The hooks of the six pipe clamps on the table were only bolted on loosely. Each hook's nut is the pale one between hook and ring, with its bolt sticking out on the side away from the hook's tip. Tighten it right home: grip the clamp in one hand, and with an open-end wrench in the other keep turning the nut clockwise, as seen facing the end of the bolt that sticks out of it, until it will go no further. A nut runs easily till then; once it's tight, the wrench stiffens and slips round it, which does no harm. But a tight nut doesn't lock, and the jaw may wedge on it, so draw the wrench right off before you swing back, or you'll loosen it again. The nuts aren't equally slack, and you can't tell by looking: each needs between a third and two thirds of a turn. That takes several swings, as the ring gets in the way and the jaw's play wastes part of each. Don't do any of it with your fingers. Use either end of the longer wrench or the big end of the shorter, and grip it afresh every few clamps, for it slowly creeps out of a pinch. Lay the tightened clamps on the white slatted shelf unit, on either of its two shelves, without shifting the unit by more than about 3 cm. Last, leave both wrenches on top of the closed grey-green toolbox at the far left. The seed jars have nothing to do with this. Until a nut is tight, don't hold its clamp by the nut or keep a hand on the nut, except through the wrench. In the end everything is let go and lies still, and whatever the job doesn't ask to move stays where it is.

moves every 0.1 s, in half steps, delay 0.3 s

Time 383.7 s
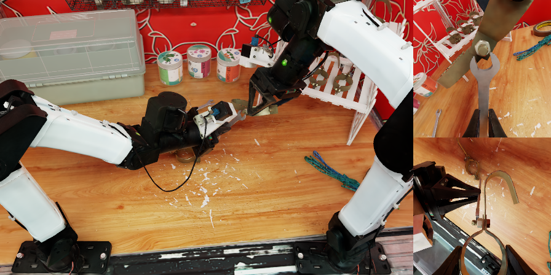C549 R530622374462592496576534555050 L515640380578533552539539417010

L506488504
L506488502
L506488502
L506490504
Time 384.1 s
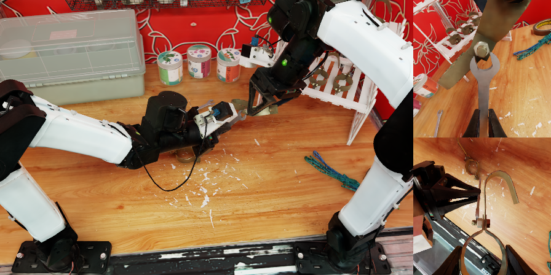C549 R530622374462592496576534555050 L515640380578533552538541417010

L504490504
L502496502
hold
hold
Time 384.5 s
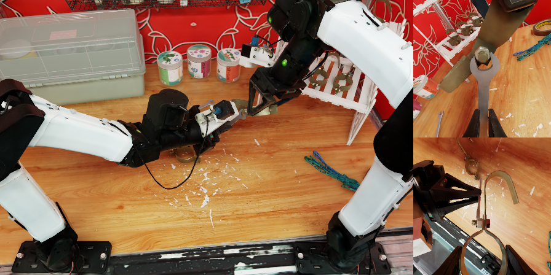C549 R530622374462592496576534555050 L516639381579533552538541417010

hold
L500500498496496498490
L502498496492496495490
L504494496489496493490
L506492497489496493490
L504490500494498496490
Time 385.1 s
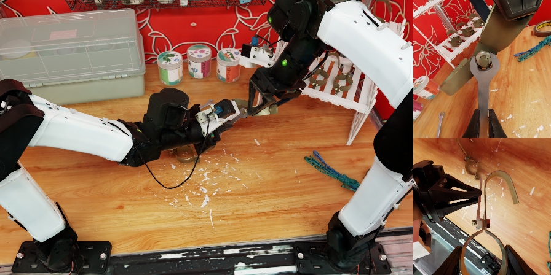C549 R530622374462592496576534555050 L516638381578533553538541417010

L502492504502500500490
L497490508512504505490
L497488512521508510490
L497484514531514519490
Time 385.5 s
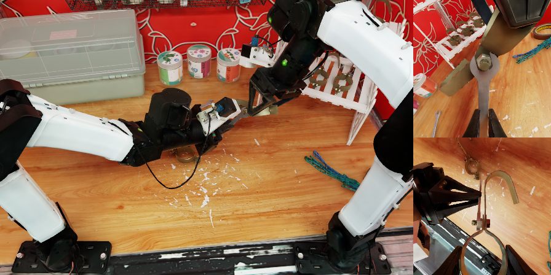C549 R530622374462592495576534555050 L517638380578534552540537416010

L494480520538516523490
L494478522544518528490
L494476520546520528490
L496474520548522528490
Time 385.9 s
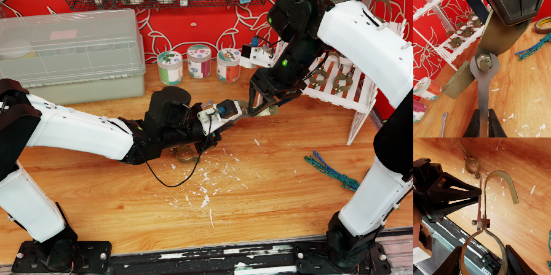C549 R531622374462593495576534555050 L517637381578534553536545418010

L497474518548524528490
L499472516548524530490
L501472514548524530490
L501472512548524530490
